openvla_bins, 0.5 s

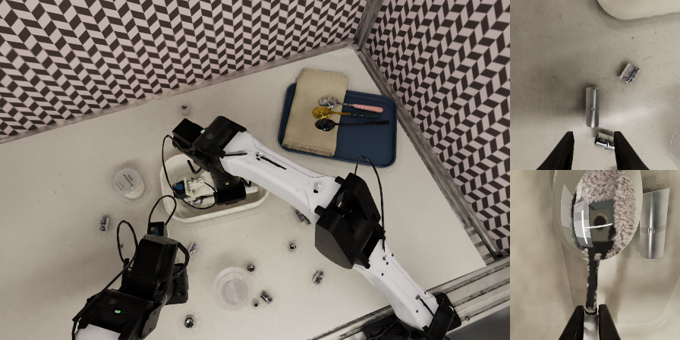R -58 54 764, 2 42 91, -22 -88 42, 11. L -179 218 674, -5 8 100, 100 -8 5, 36. Camera 766, 1 -40 -92

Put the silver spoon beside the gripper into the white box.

128 128 128 128 128 128 0 128 128 128 128 128 128 101
